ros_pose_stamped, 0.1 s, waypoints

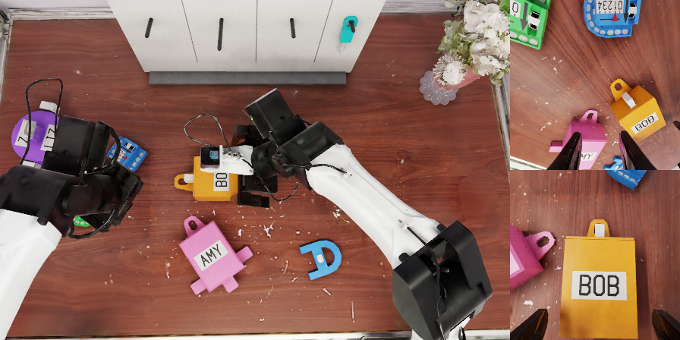R 348 29 82, 1 57 -82, 100 -1 0, 95. L 298 210 141, 18 -18 -97, 80 -55 25, 35. Camera 159 2 859, 24 -1 -97, -2 -100 1
right_pose: {position: {x: 0.3482, y: 0.0294, z: 0.0825}, orientation: {x: -0.676, y: -0.672, z: -0.215, w: 0.211}}
right_gripper: {position: 0.0948}
left_pose: {position: {x: 0.2979, y: 0.2100, z: 0.1409}, orientation: {x: 0.879, y: 0.460, z: 0.036, w: 0.121}}
left_gripper: {position: 0.0353}

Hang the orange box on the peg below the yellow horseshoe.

right_pose: {position: {x: 0.3484, y: 0.0400, z: 0.0652}, orientation: {x: -0.680, y: -0.670, z: -0.206, w: 0.215}}
right_gripper: {position: 0.0960}
left_pose: {position: {x: 0.2979, y: 0.2100, z: 0.1410}, orientation: {x: 0.875, y: 0.466, z: 0.039, w: 0.123}}
left_gripper: {position: 0.0361}
